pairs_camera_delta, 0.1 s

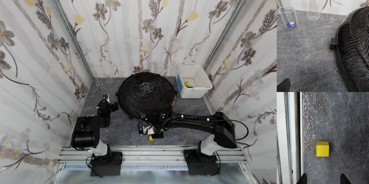R 105 289 765, -13 64 76, -7 -77 63, 44. L -232 88 932, -4 -44 90, 99 -12 -2, 94. Camera 870, -2 -62 -78

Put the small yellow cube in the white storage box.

R: position x=-8 y=+24 z=+29 rotation rx=+0.2 ry=+0.5 rz=+1.0 grip=-1 | L: position x=+0 y=+0 z=+0
